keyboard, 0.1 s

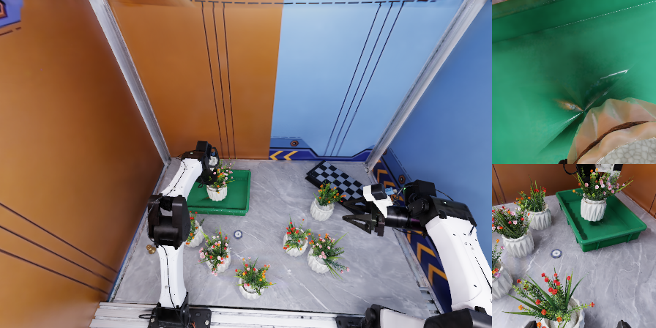R 302 548 315, -87 35 35, 38 1 92, 50. L -182 731 578, 1 94 33, 96 9 -28, 11. Camera 852, -1 73 68, 100 1 0

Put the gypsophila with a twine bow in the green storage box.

R> x1 L> a7 f6 w7 x11
